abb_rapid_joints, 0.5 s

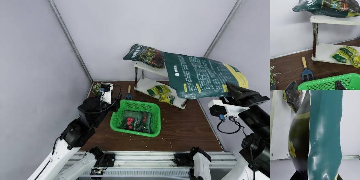R joints -45 41 86 -41 -58 -86, 186 -285 513, 98 21 3, -2 -3 100, 35. L joints -34 47 61 -26 -14 -4, 269 170 379, 92 -35 -20, -35 -94 3, 50. Camera -49 62 792, 65 0 -76, 0 -100 -1
T_ROB_R: MoveAbsJ [-45.4,40.8,85.5,-41.1,-57.9,-86.3], vmax, fine, tool0;
T_ROB_R: g_MoveTo 35.1;
T_ROB_L: MoveAbsJ [-34.3,47.2,61.4,-25.6,-13.6,-4.2], vmax, fine, tool0;
T_ROB_L: g_MoveTo 50.5;

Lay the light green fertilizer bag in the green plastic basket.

T_ROB_R: MoveAbsJ [8.0,30.5,60.5,-31.3,-28.9,-88.9], vmax, fine, tool0;
T_ROB_R: g_MoveTo 0.0;
T_ROB_L: MoveAbsJ [-16.0,73.2,72.4,-7.0,13.3,-50.0], vmax, fine, tool0;
T_ROB_L: g_MoveTo 58.1;
